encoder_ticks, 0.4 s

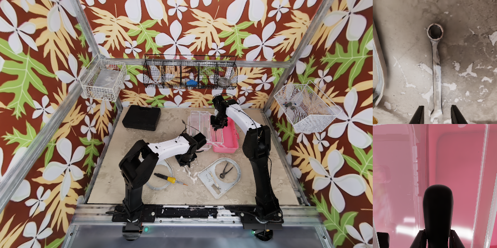R joints 19 136 127 -69 -2 22, 481 -130 93, 18 10 -98, -5 -99 -11, 21. L joints -49 108 76 -56 -8 -80, 252 67 64, 12 9 -99, 53 -85 -2, 30. Camera -127 65 865, 63 -1 -77, 0 -100 1
2263,3598,3493,1265,2023,2297,21,1496,3272,2907,1407,1951,1133,30

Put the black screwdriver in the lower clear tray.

2263,3591,3483,1273,2023,2297,32,1496,3272,2907,1407,1952,1133,30
